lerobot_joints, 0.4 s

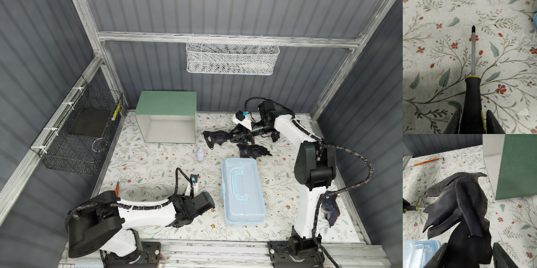R joints 8 122 102 -53 -59 -61, 433 -95 173, 2 87 -48, 99 -10 -13, 45. L joints -66 82 34 -16 -32 -49, 198 84 47, 63 -11 -77, -16 -99 0, 26. Camera -114 58 877, 62 -1 -78, -1 -100 1
{"right_j1.pos": 7.6, "right_j2.pos": 121.8, "right_j3.pos": 101.9, "right_j4.pos": -52.5, "right_j5.pos": -58.9, "right_j6.pos": -61.4, "right_grip.pos": 50, "left_j1.pos": -65.6, "left_j2.pos": 82.4, "left_j3.pos": 33.9, "left_j4.pos": -16.3, "left_j5.pos": -32.1, "left_j6.pos": -49.2, "left_grip.pos": 28}

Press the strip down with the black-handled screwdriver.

{"right_j1.pos": 7.6, "right_j2.pos": 121.8, "right_j3.pos": 101.9, "right_j4.pos": -52.5, "right_j5.pos": -58.9, "right_j6.pos": -61.4, "right_grip.pos": 38, "left_j1.pos": -65.6, "left_j2.pos": 82.5, "left_j3.pos": 34.0, "left_j4.pos": -16.4, "left_j5.pos": -33.0, "left_j6.pos": -49.3, "left_grip.pos": 16}
